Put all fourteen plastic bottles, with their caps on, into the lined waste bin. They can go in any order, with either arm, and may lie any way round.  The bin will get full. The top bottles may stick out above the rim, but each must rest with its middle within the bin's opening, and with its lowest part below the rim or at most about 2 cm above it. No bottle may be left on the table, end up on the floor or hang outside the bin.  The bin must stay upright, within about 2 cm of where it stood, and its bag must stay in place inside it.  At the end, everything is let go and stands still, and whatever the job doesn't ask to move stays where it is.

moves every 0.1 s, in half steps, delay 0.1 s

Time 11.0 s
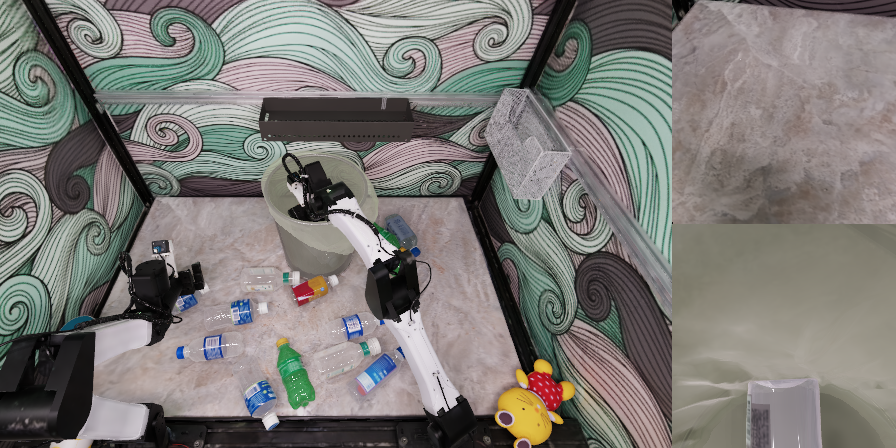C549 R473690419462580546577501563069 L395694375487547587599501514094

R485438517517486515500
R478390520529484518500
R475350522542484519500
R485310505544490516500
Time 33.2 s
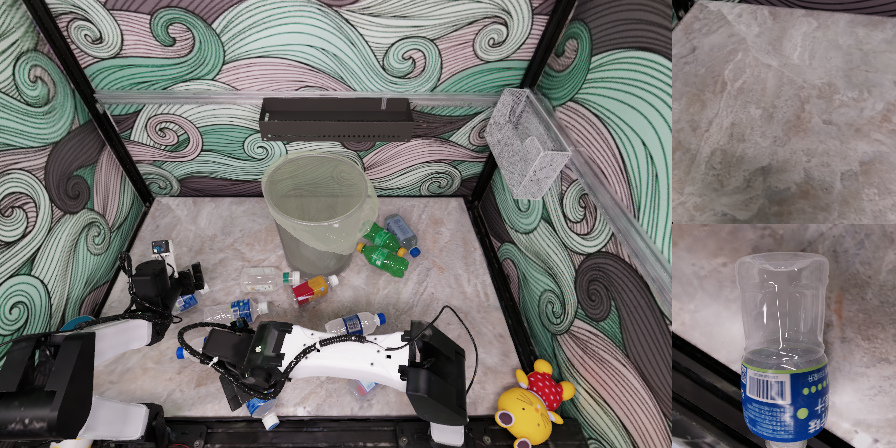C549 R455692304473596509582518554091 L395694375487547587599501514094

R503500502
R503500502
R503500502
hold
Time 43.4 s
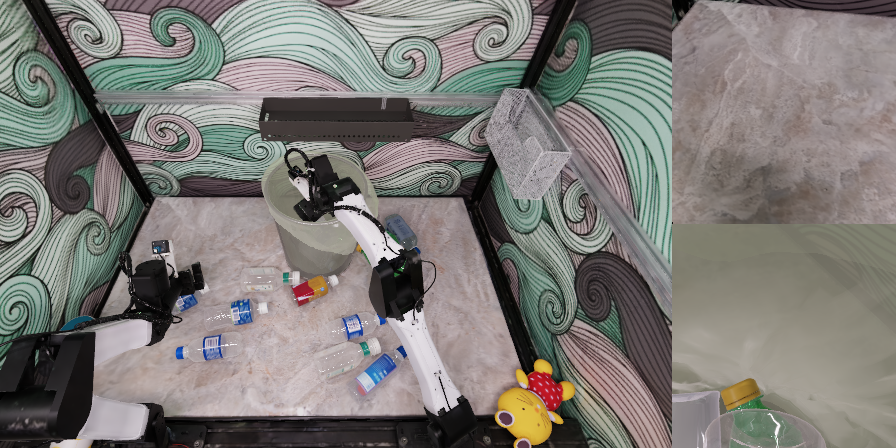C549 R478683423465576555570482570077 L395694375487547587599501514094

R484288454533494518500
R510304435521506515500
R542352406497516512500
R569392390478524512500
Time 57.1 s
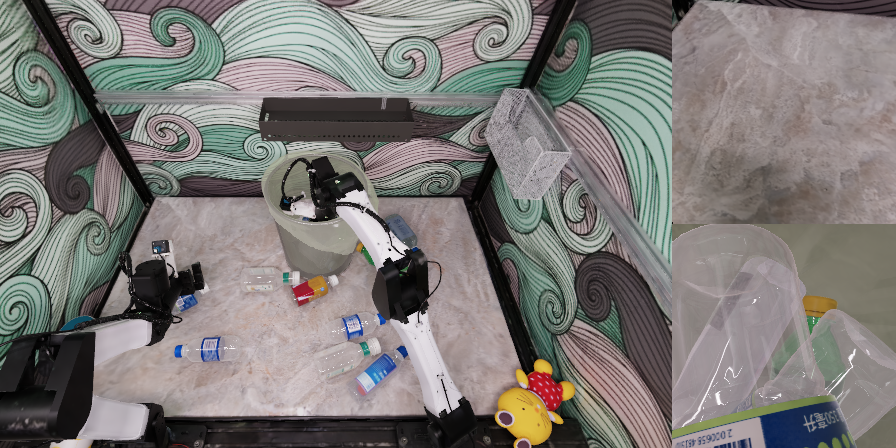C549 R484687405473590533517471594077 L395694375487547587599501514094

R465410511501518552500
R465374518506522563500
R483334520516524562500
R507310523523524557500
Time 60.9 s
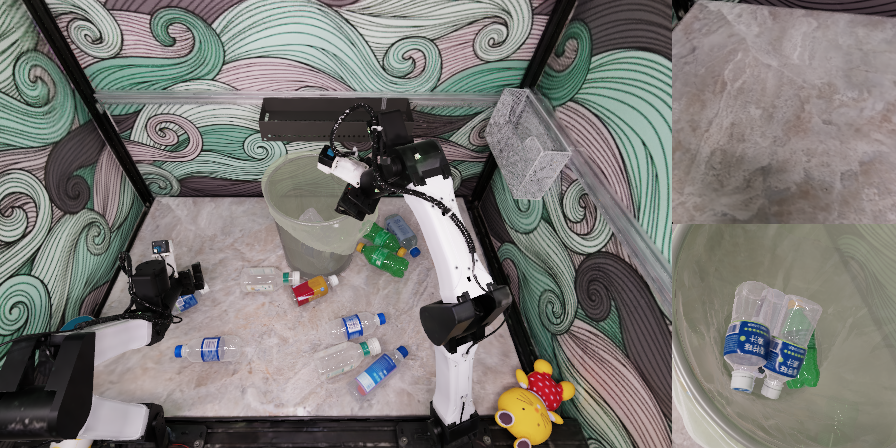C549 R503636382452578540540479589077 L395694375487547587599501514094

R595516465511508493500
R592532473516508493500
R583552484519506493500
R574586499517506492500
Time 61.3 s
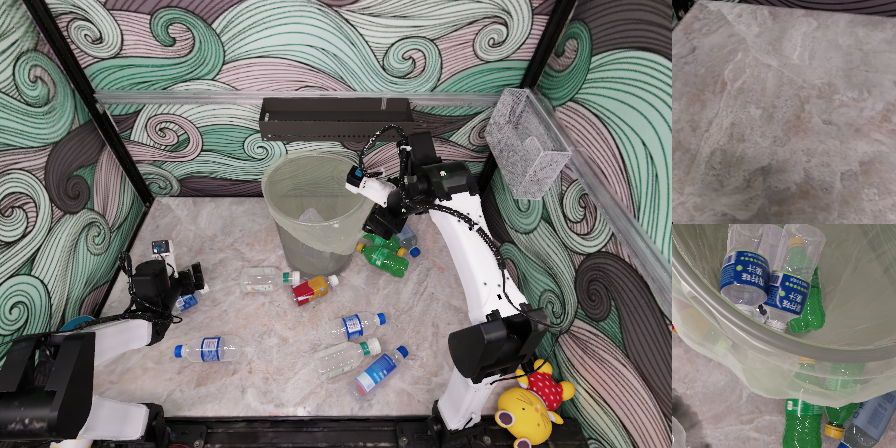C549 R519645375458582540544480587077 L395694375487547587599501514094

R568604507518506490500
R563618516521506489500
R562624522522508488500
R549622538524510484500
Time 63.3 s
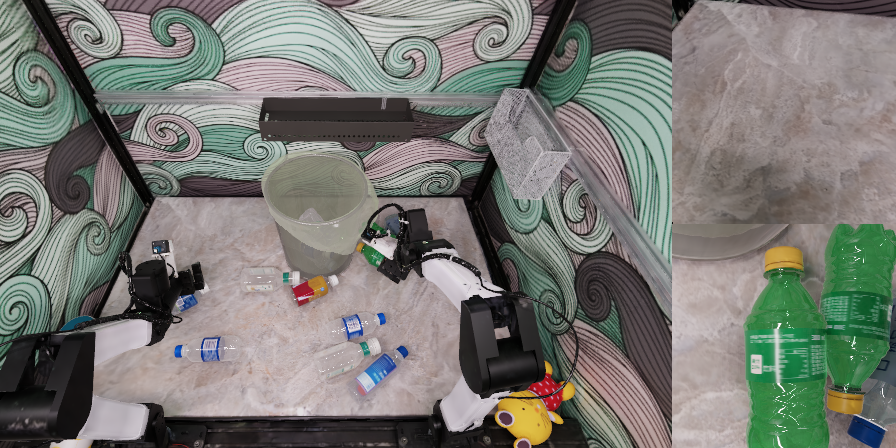C549 R534694383482583552551463577077 L395694375487547587599501514094

hold
hold
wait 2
R501542522
R501580543498498499500
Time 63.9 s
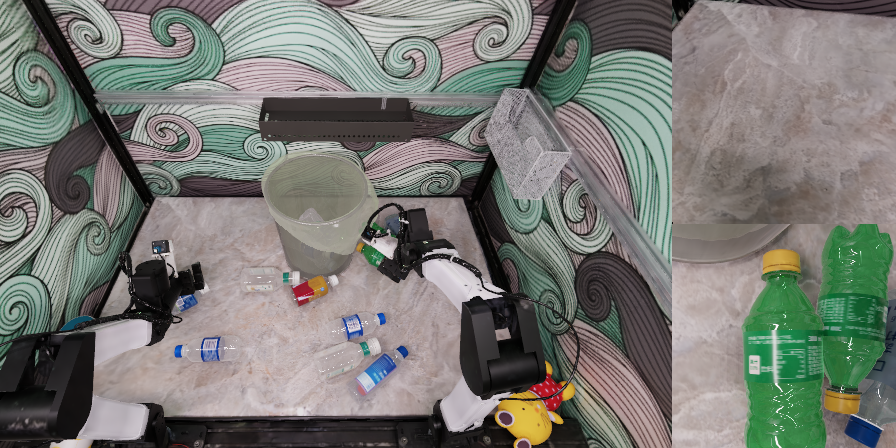C549 R534693383481583553551462577077 L395694375487547587599501514094

R502610558
R502626558
R503602549
R504576547505496503500
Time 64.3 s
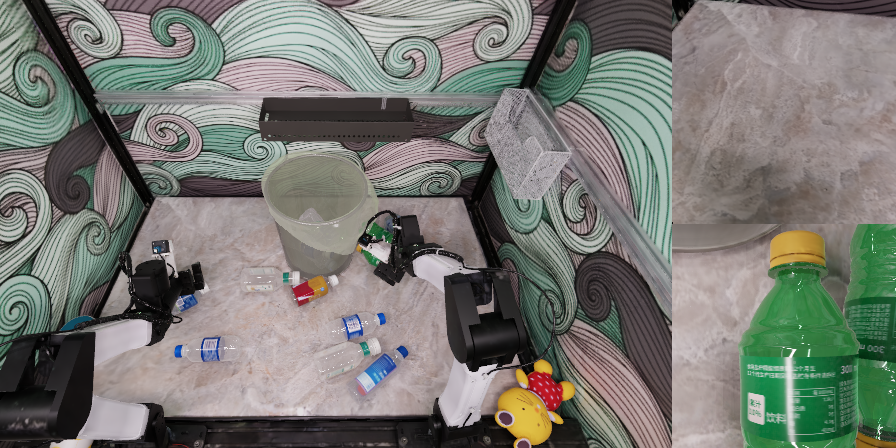C549 R533709389482585550550464579077 L395694375487547587599501514094

R503550537505496503500
R502538527505496503500
R501524517503496502460
R500518512502496501460
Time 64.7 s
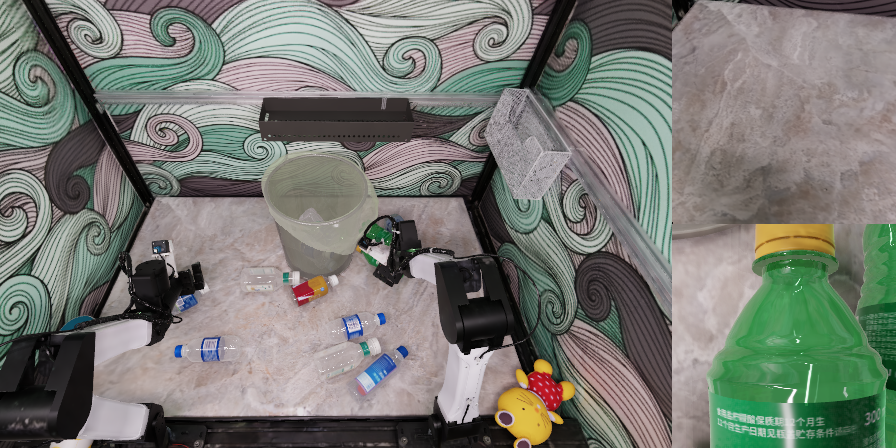C549 R534715394482583552550463578069 L395694375487547587599501514094

R501520506499498502460
R501522503497498501460
R502522501497498501460
R502524501494498501460
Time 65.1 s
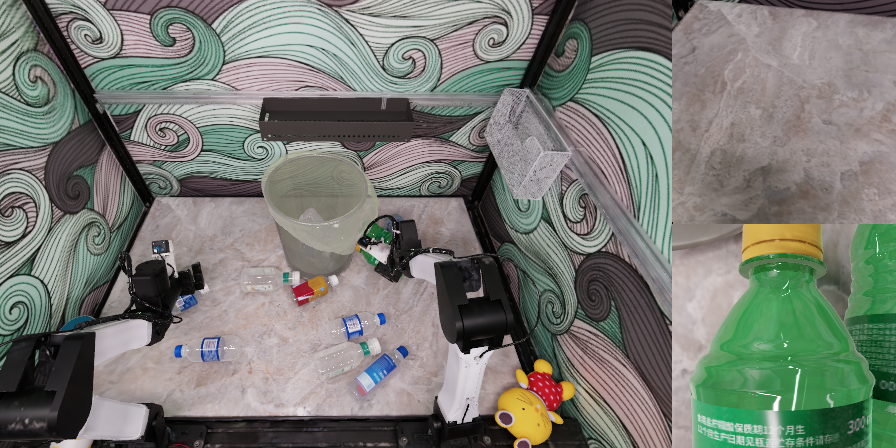C549 R534715395481582554550461577059 L395694375487547587599501514094

R512484496499500506490
R524448489500504512490
R541402488504510517490
R550358488509514520490
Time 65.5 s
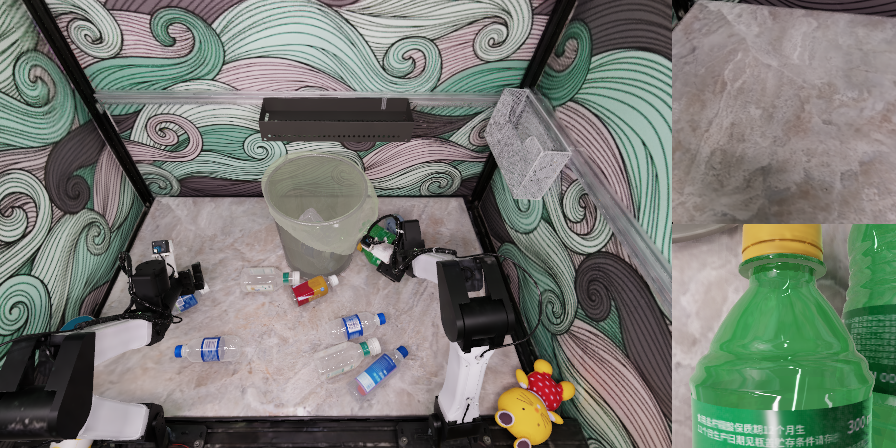C549 R536714394479582553552463577059 L395694375487547587599501514094

R547320496516516524490
R542308505519518526490
R532306506516518527490
R522314502515518526490
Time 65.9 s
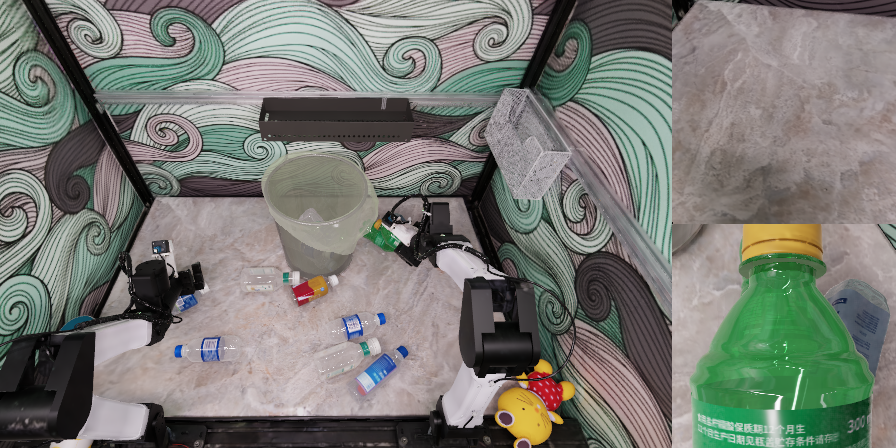C549 R545690396477575562562462568059 L395694375487547587599501514094

R504316500511516524490
R491316499510516522490
R469316500511514521490
R452322498509512520490
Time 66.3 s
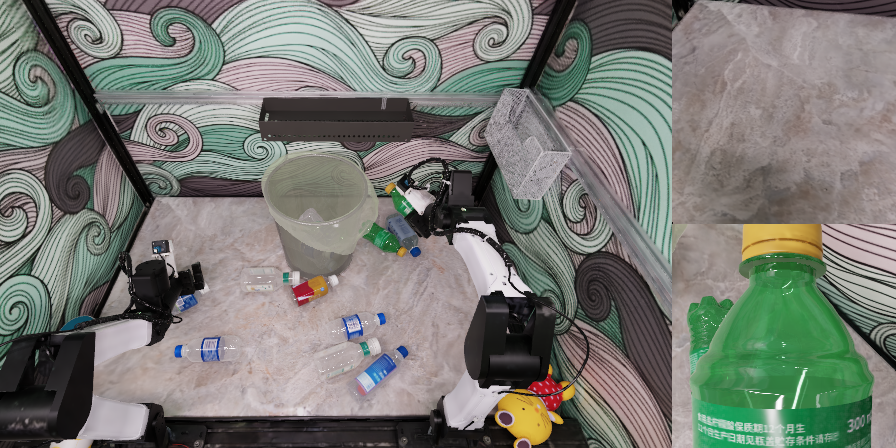C549 R548662401475566571571463559059 L395694375487547587599501514094

R420342495507508516490
R401364497504504512490
R381404499500502507490
R374428497498502503490
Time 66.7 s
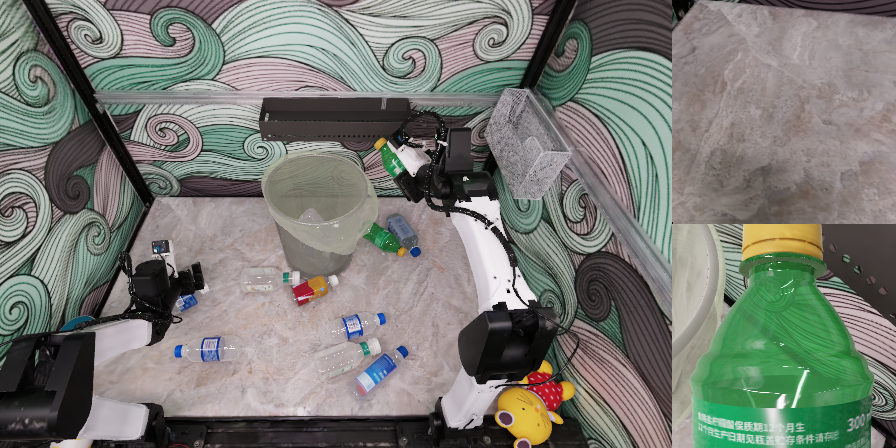C549 R534632404470555578574462556059 L395694375487547587599501514094

R363458497494502501490
R357474498494502499490
R368520505487504494490
R381558513481508493490
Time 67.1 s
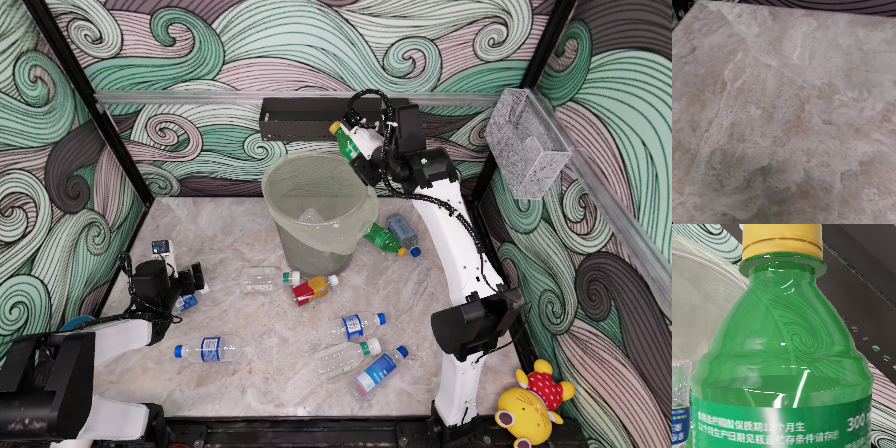C549 R508624405464554576570463560059 L395694375487547587599501514094

R414598517474512489490
R438616520472516488490
R467618515472518488490
R482606514474520489490
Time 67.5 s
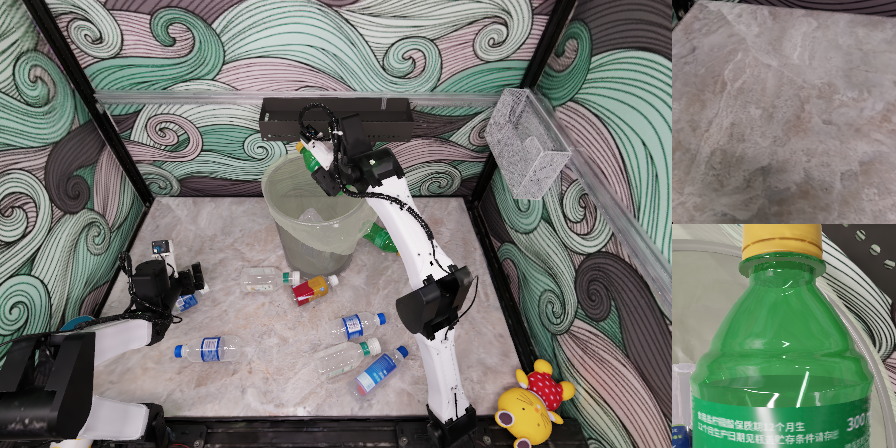C549 R491641409467566567568467565059 L395694375487547587599501514094

R494592510478520491490
R499586509480520490490
R507586500479520489490
R509584496479518489490
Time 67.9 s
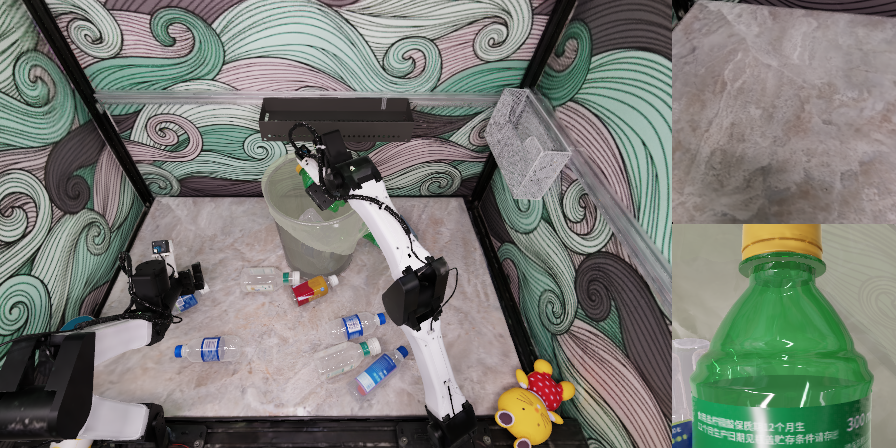C549 R489659412476577560572473564059 L395694375487547587599501514094

R511584493479518489490
R512582489479518489490
R514574485479516489490
R514568485481514488490
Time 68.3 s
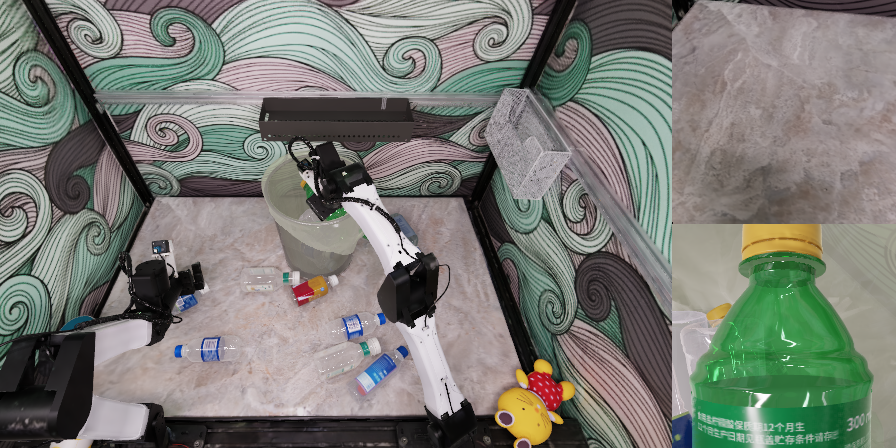C549 R490672412482584552575477562059 L395694375487547587599501514094

R511546486487512490490
R509522489493508493490
R507506493497506493490
R504502493499506494490
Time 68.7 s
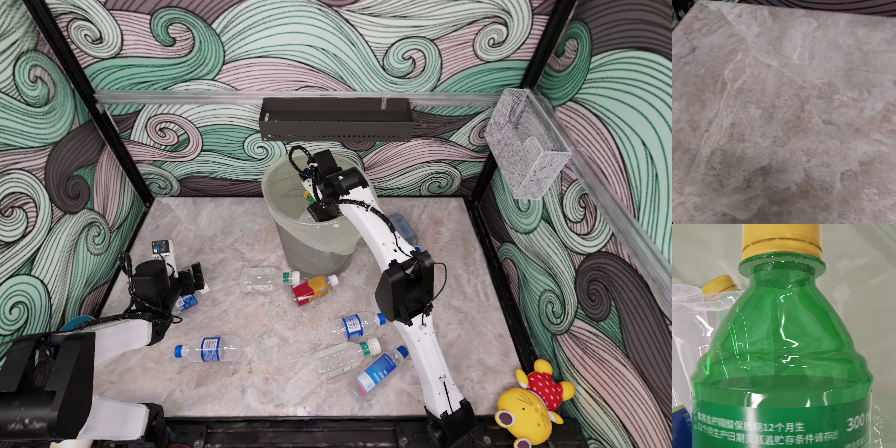C549 R491679411486587547576479561059 L395694375487547587599501514094

R503500495500506496490
R503494495500504496490
R501494494
R500494496
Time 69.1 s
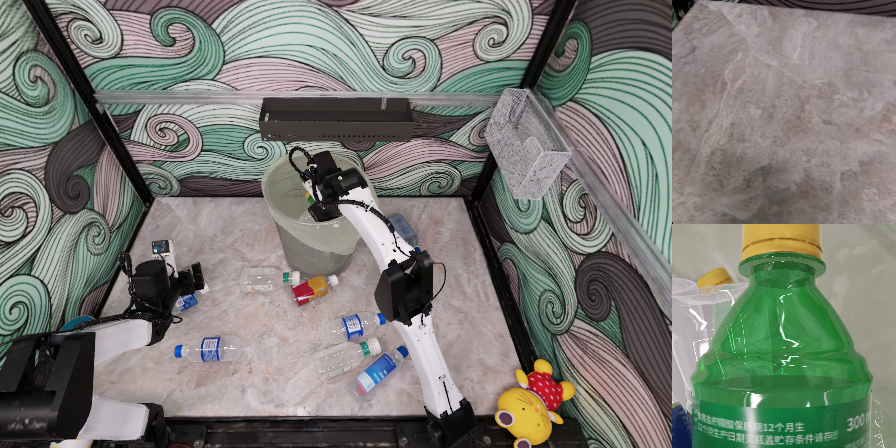C549 R492680410488588546577479560059 L395694375487547587599501514094

hold
hold
hold
hold
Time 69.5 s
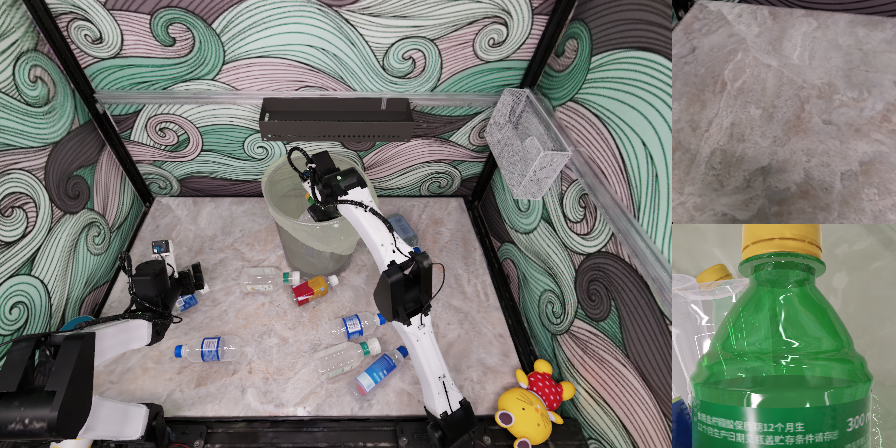C549 R492679410490588546577478560059 L395694375487547587599501514094

hold
hold
hold
R499502502500500500517
R499502502500500500517
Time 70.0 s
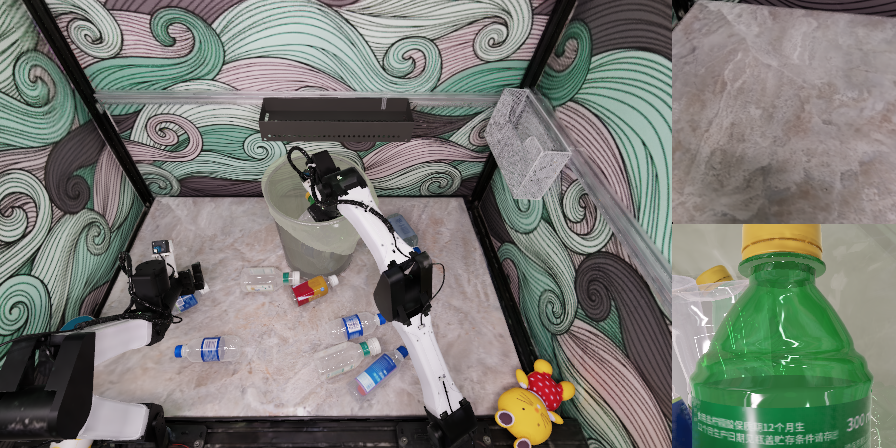C549 R492679410490588546577478560059 L395694375487547587599501514094

R498502499500500500516
hold
hold
hold
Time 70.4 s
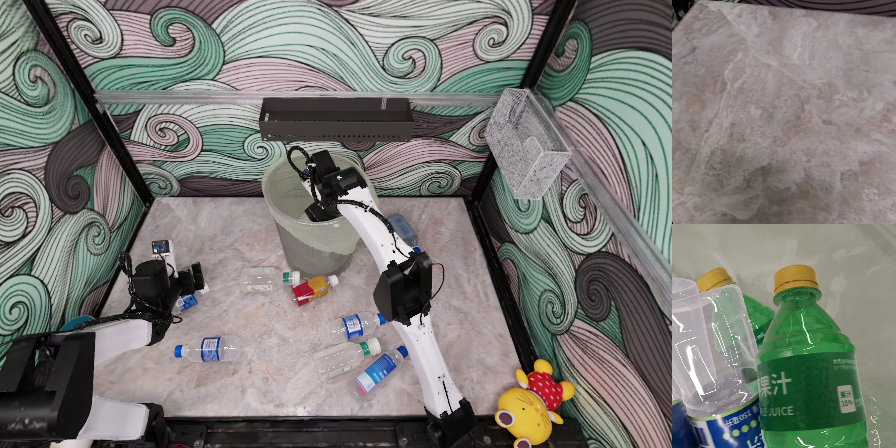C549 R492679410489588547577478560075 L395694375487547587599501514094

hold
R489472507508500510500
R475438517518500521500
R468388518528502534500
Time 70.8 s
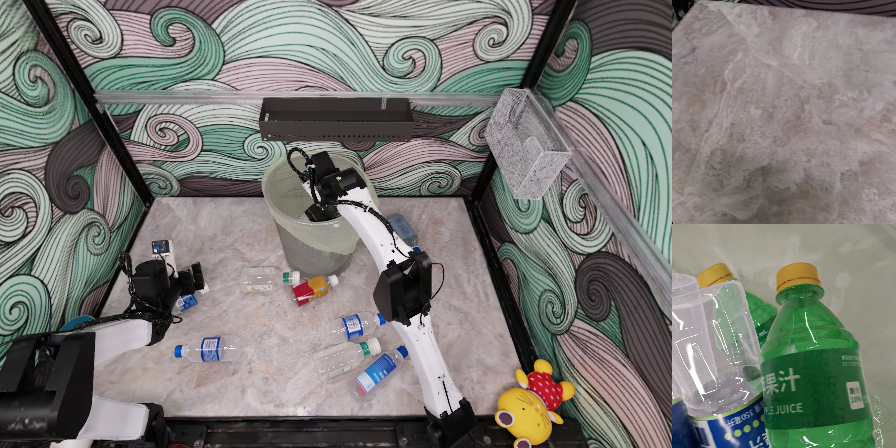C549 R492680410489588546577478559075 L395694375487547587599501514094

R464344516536502544500
R478298493538502549500
R494270472535502553500
R524288435521502546500
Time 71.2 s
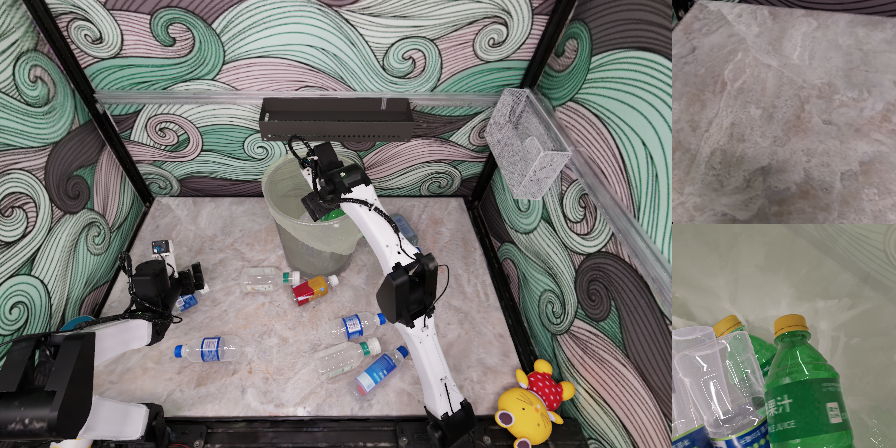C549 R488666412479580556581483556075 L395694375487547587599501514094

R549318406505502538500
R564388382486500522500
R572446377472500506500
R549490410474498500500
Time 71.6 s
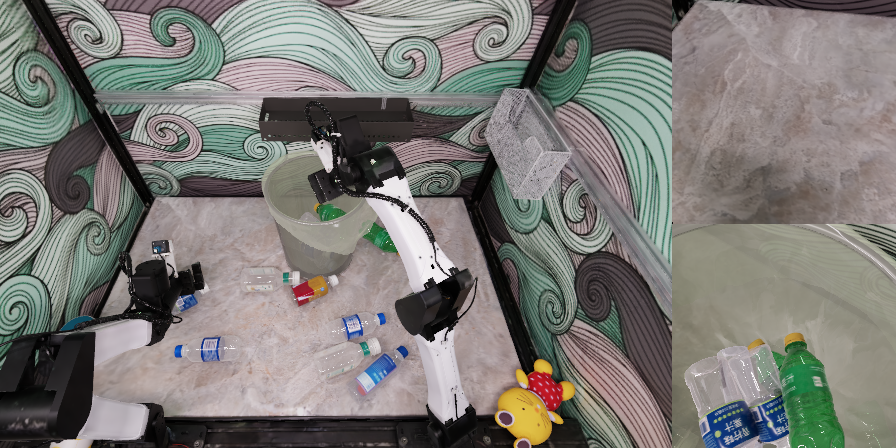C549 R494639399467573560584494554075 L395694375487547587599501514094

R526502448481498500500
R514504473489498503500
R511496483495498504500
R509490489
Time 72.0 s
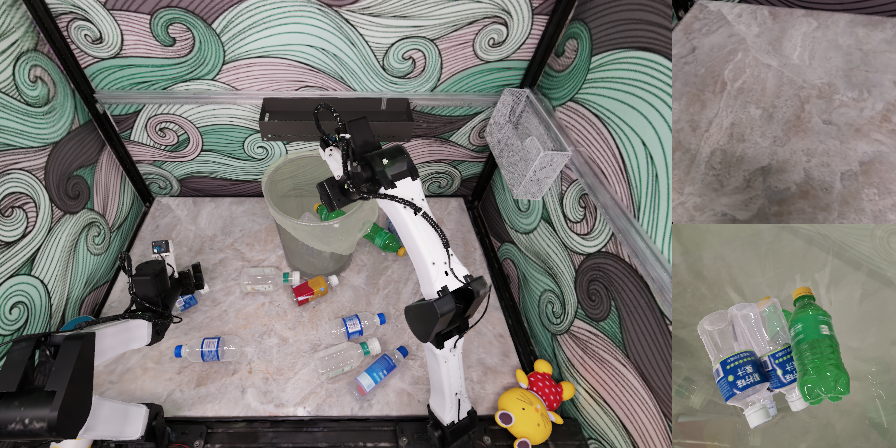C549 R497641392468579553584498555075 L395694375487547587599501514094

R511480490
R508472491504500505500
R505474492
R501484494
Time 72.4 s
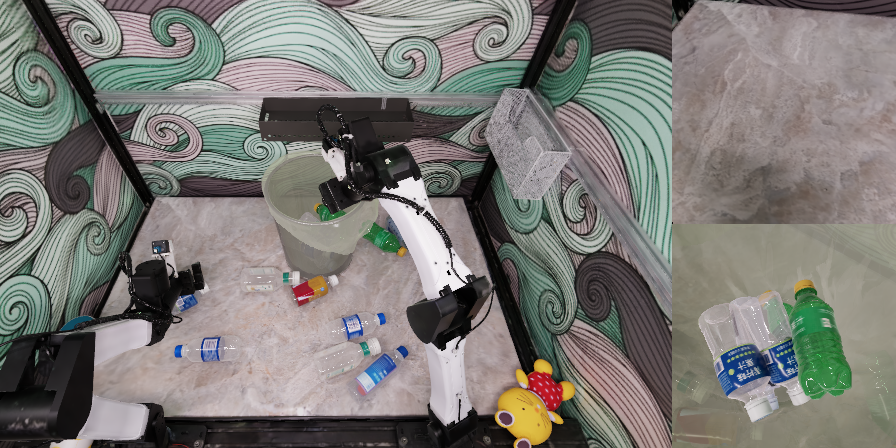C549 R498640391467579552584499555075 L395694375487547587599501514094

R498492499
hold
hold
hold
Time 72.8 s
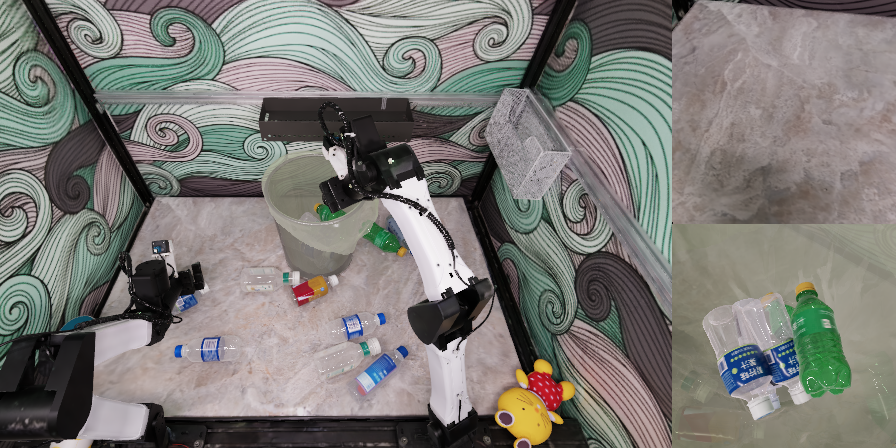C549 R498638390466578552583500555075 L395694375487547587599501514094

R499504502
R499506502
R499506502
R536486506501500506500
R575464509501500510500
R625464514499502513500
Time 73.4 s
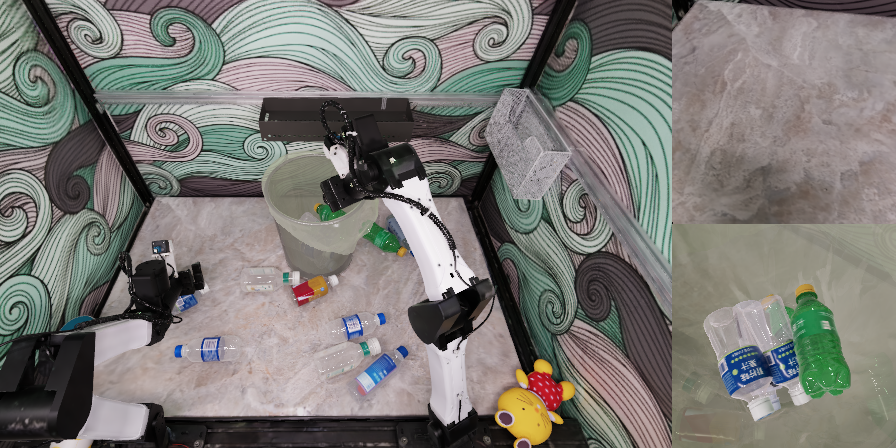C549 R500638391465578552584501554075 L395694375487547587599501514094

R651470511497500517500
R645516513487496518500
R631552516479492518500
R601598527473490516500
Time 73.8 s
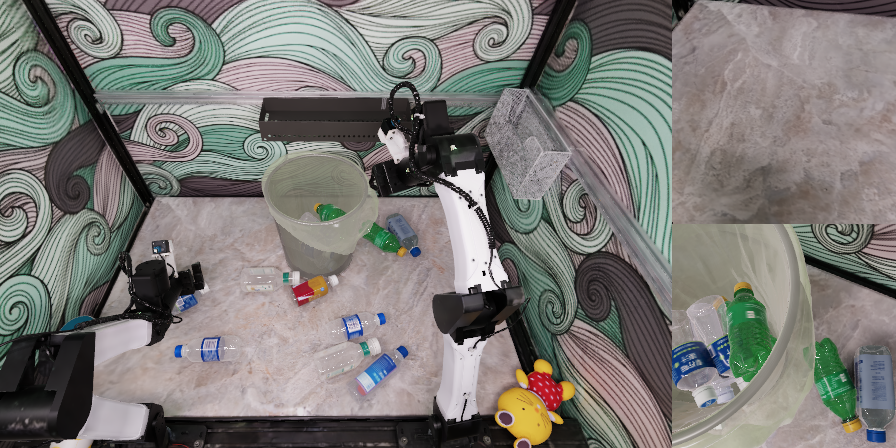C549 R528633396463575555588509547075 L395694375487547587599501514094

R579628540472488515500
R559662556468490513500
R553674571472490511500
R547672572479494511500
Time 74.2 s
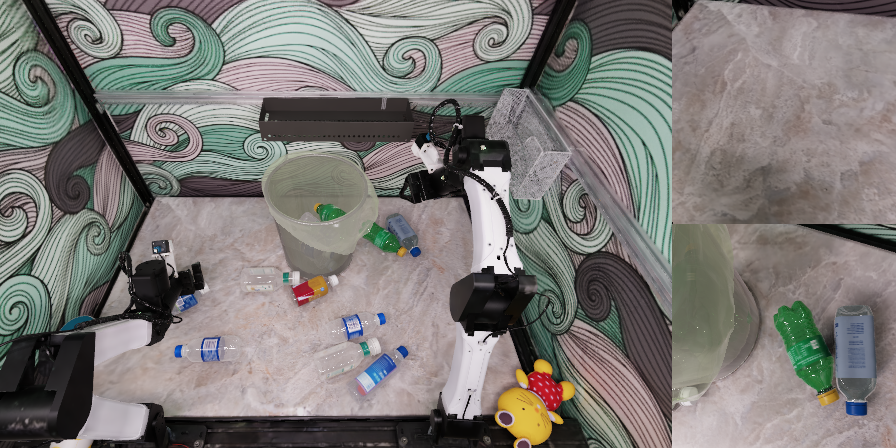C549 R545650401459580544588521543075 L395694375487547587599501514094

R548666570484496511500
R551658565486498510500
R550654564489500510500
R539642550490500508500
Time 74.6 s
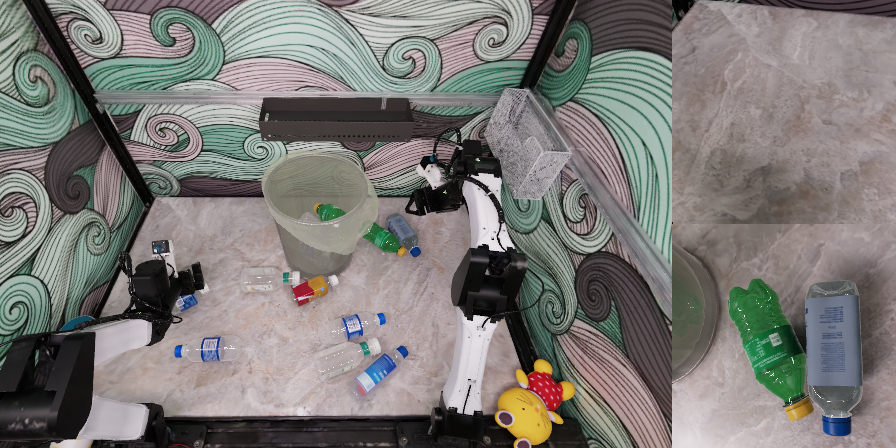C549 R554674411456582536587529539075 L395694375487547587599501514094

R530626542493500507500
R515584526496498507500
R505554515499496506500
R497534505500494504500
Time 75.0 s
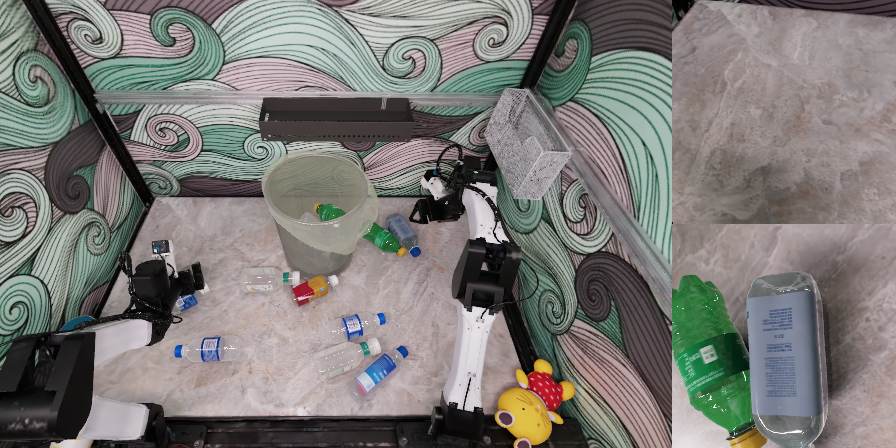C549 R559689417456583534588532536075 L395694375487547587599501514094

R494528501497494505500
R495530497495496504500
R495530497495496504500
R496528495495496504500
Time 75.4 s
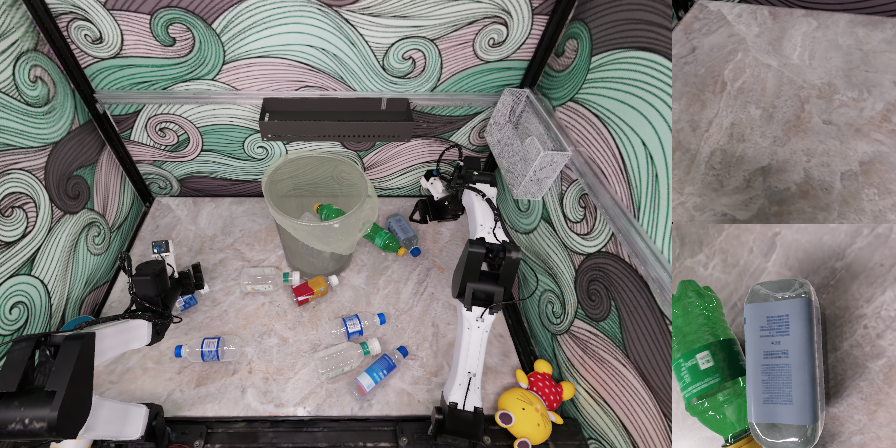C549 R559689417455582535587532537075 L395694375487547587599501514094

R498526496495498504500
R499518497
R501508498
hold
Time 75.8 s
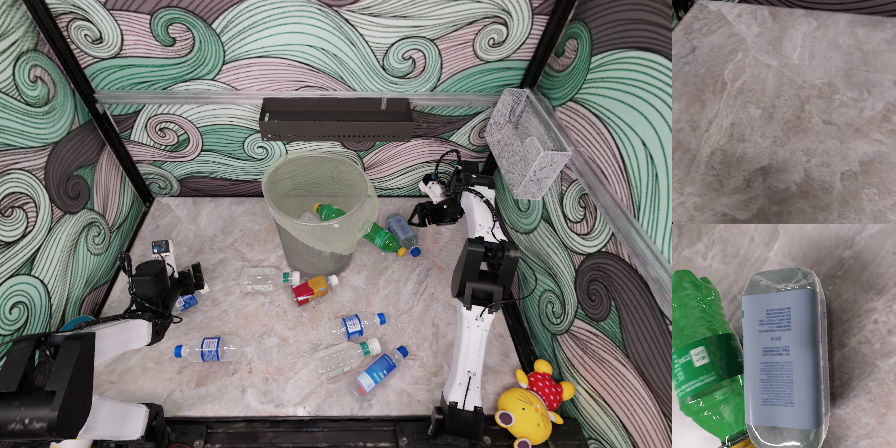C549 R559693417453582533586534538075 L395694375487547587599501514094

hold
R500496500
R500496500
R500496500
R500496500
R500494500
R500496500
R500496500
R500496500
R488528511499496494505
R477562521496492491505
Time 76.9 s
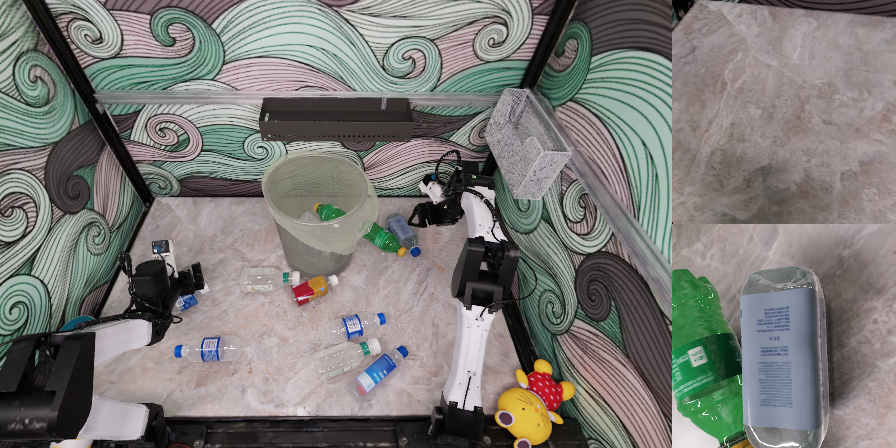C549 R559693417453582533586534538076 L395694375487547587599501514094

R465590537497492489500
R455608550497492489500
R449596551499494490500
R456574552504498493500
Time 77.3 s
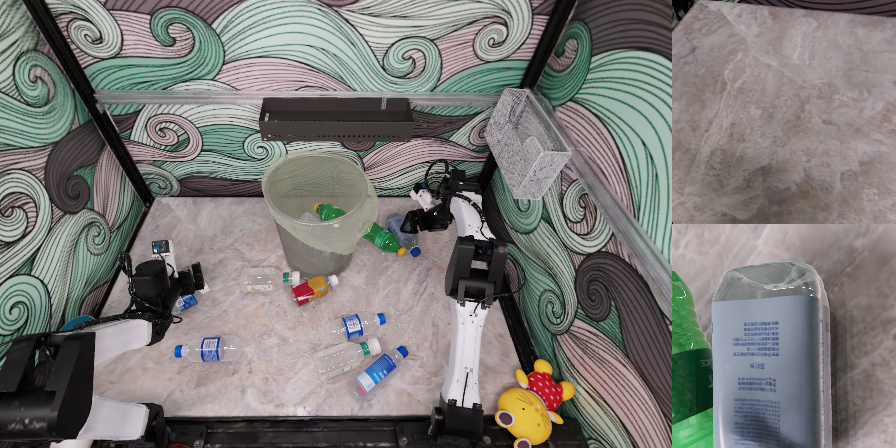C549 R554706420453584528585534540079 L395694375487547587599501514094

R470550545506502494500
R478538538506504494500
R485528531504504493500
R488522523503504495500
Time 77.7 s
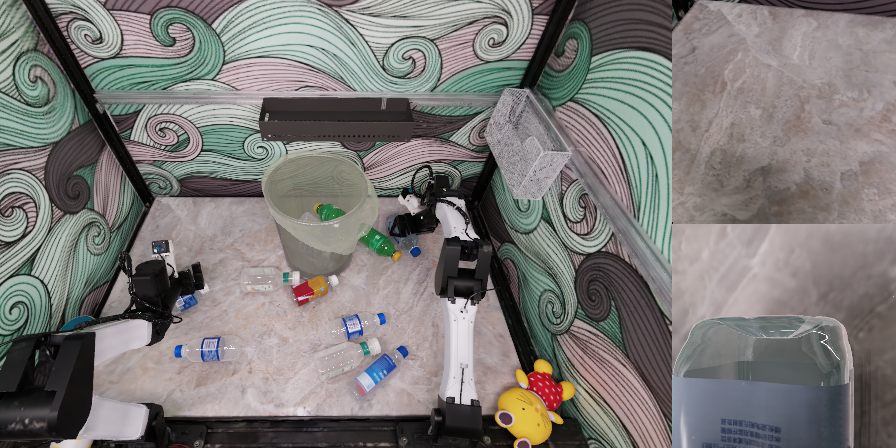C549 R549715425454584528585533541079 L395694375487547587599501514094

R490514515500502496460
R494514510500502496460
R495514508500502496460
R495514504499502494460
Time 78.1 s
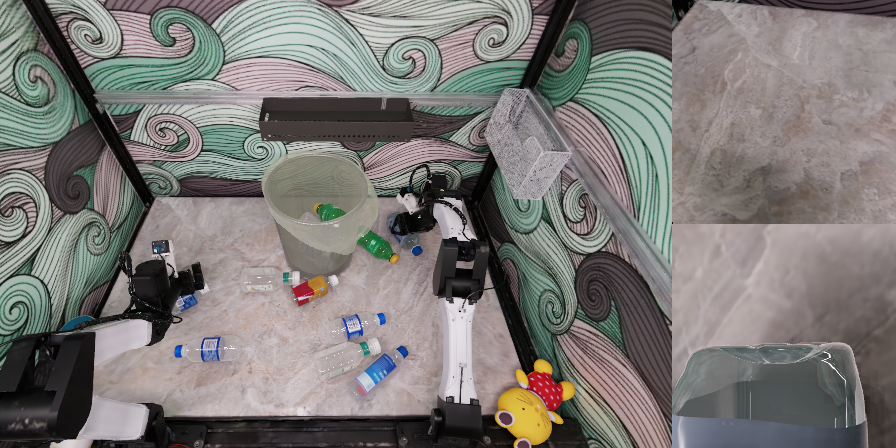C549 R549715428454584530585532541057 L395694375487547587599501514094

R493514503498502496460
R494516501498500496460
R494514501
R494514501
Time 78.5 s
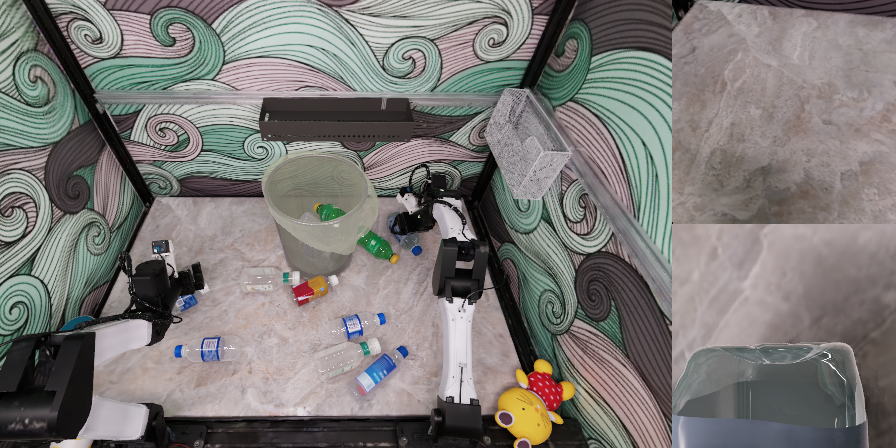C549 R548716428455584531586531541057 L395694375487547587599501514094

R496514500
R497512498
R499512497
R499512497
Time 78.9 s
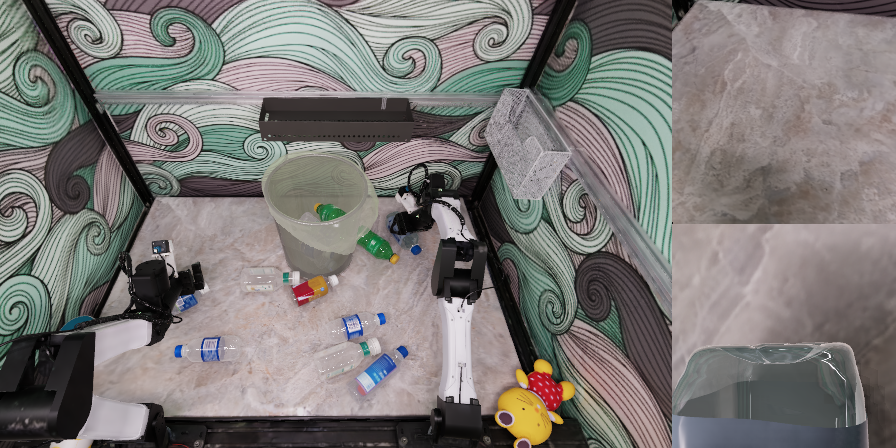C549 R548716429456584531586530541057 L395694375487547587599501514094

R500512496
R499512494
R499512494
R500512493
R499510494
R501510494
R500510496
R503474488500500500490
R508436484504498500490
R508388476509498501490
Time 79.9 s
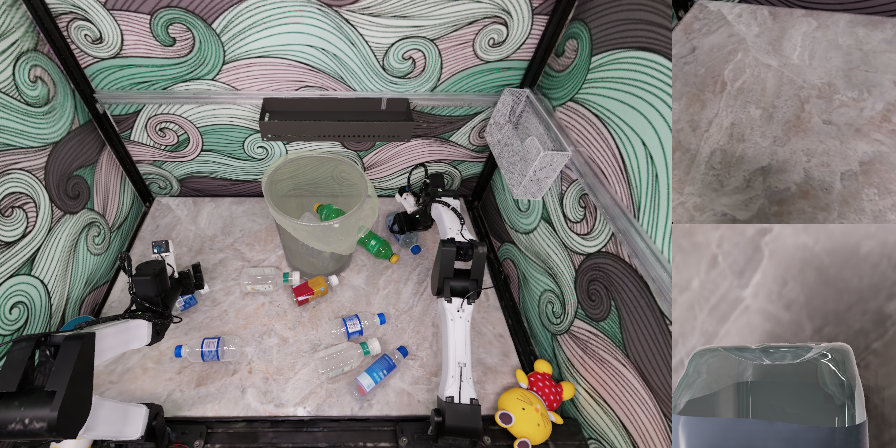C549 R548716429456584531586530541057 L395694375487547587599501514094

R508340472516496501490
R506288471527498503490
R505240477539498501490
R498214480551496501490
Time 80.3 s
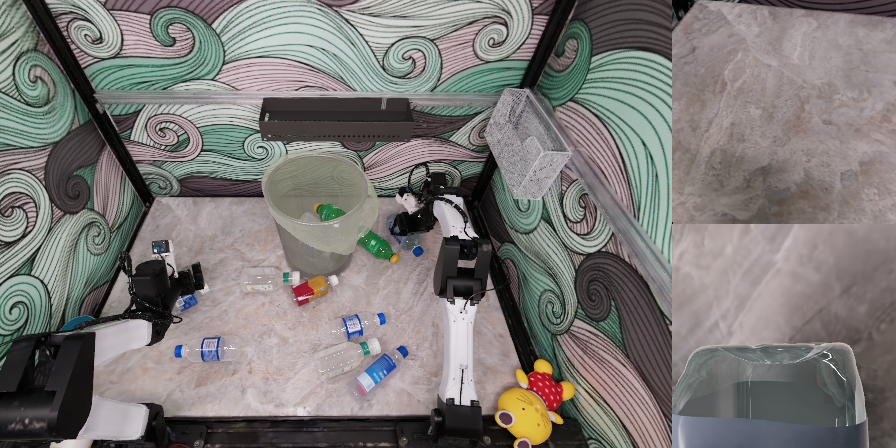C549 R547708423455585528586531541057 L395694375487547587599501514094

R491214476553496502490
R480234464550496503490
R472250459547496504490
R454256457547496504490
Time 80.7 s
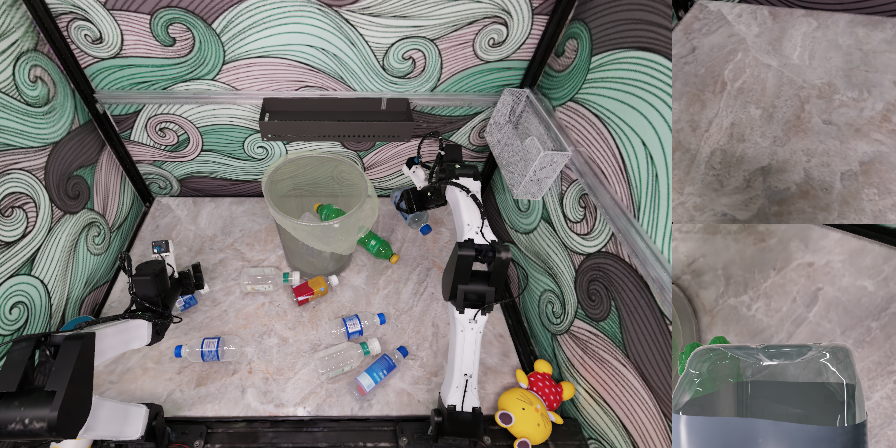C549 R547677420456579543586522547057 L395694375487547587599501514094

R439254455550496503490
R423248457556496502490
R415244454561498500490
R403256459564500500490
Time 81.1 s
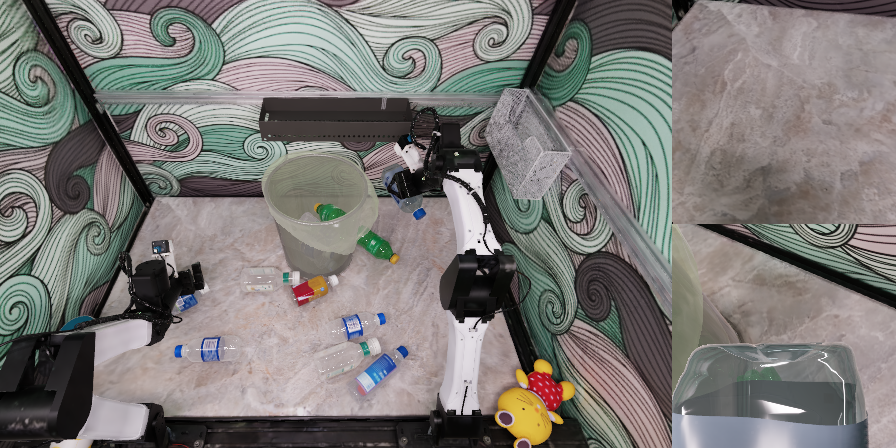C549 R536655417454572552583514554057 L395694375487547587599501514094

R393270464564500500490
R379292474564500500490
R373308480566500501490
R370364490555500499490
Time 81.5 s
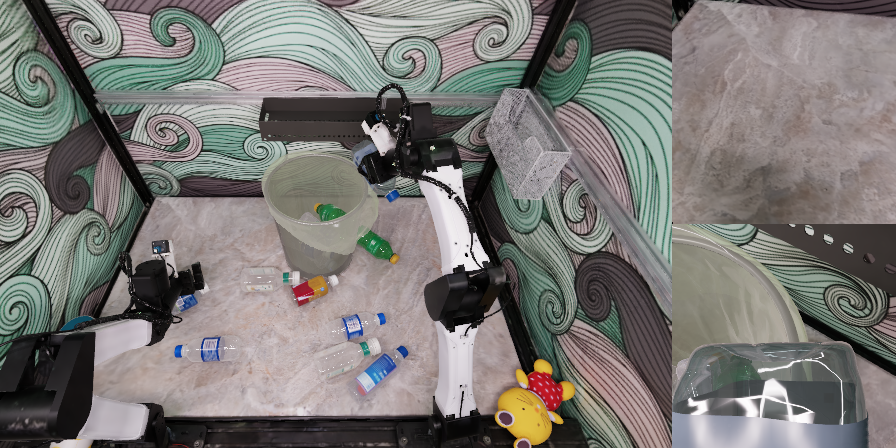C549 R513634413452562563579500561057 L395694375487547587599501514094

R373410499544498497490
R392464511533496492490
R410504519522496488490
R441532515513494482490
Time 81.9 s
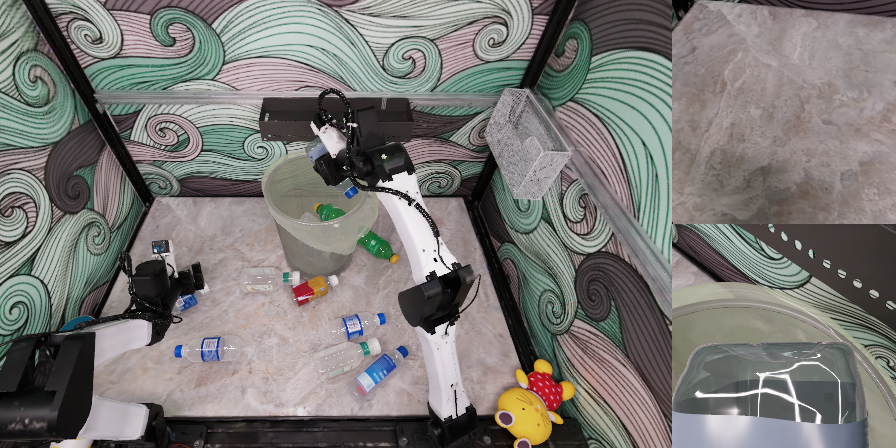C549 R488635411450558565573488567057 L395694375487547587599501514094

R458538514509492482490
R475534506506490483490
R485528502505490484490
R490530496501490484490
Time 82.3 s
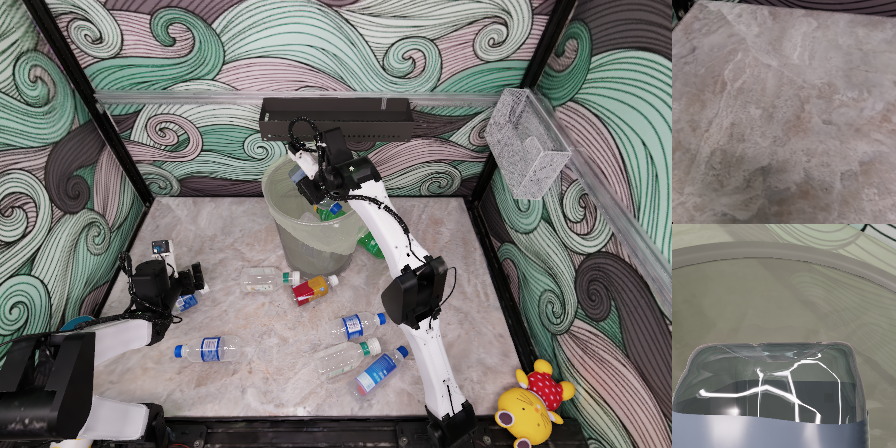C549 R479655413455569557567484572057 L395694375487547587599501514094

R494534494498490485490
R495532492498490485490
R498524492498490487490
R501514491500490488490
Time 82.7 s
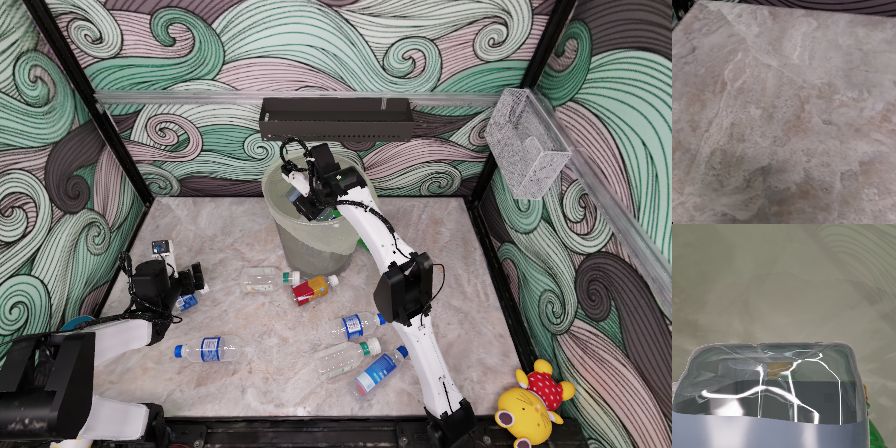C549 R477672412461579547561483578057 L395694375487547587599501514094

R501514491499492490490
R501510494499492490490
R501506494501494491490
R503480499507496497490
